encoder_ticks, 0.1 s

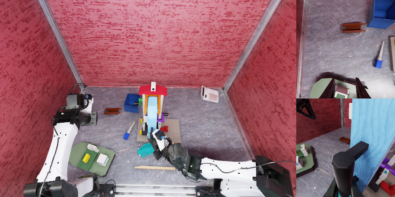R joints 68 72 29 27 24 6, 207 21 196, 71 66 -25, 69 -73 1, 18. L joints 7 69 68 -57 4 6, 300 333 229, 54 0 -84, 0 -100 0, 34. Camera -122 37 898, 65 1 -76, 2 -100 1
2821,2871,2381,2359,2318,2119,18,2132,2837,2825,1401,2093,2121,34

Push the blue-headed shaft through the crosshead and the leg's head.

2821,2869,2385,2362,2315,2118,0,2132,2837,2825,1401,2093,2121,34
